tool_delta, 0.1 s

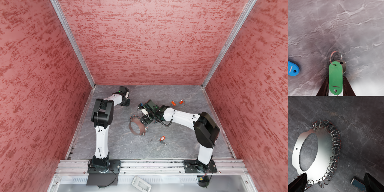R 21 785 430, -38 87 33, 66 1 75, 88. L -157 866 619, 6 91 42, 98 2 -17, 20. Camera 883, 1 77 63, 100 -1 0

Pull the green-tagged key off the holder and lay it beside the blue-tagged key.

R497501502499499501501 L512499506499504498480
